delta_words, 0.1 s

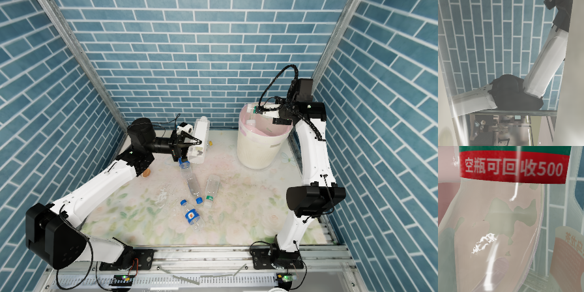R 257 438 561, -4 62 79, 6 -78 62, 58. L -66 425 343, 100 1 -8, 1 -100 2, 56. Camera 797, 1 77 64, 100 -1 0

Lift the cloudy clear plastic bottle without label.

R right 8 down 1 away 1 tipnear 1 cw 2 tipright 1 close 19 L right 0 close 22
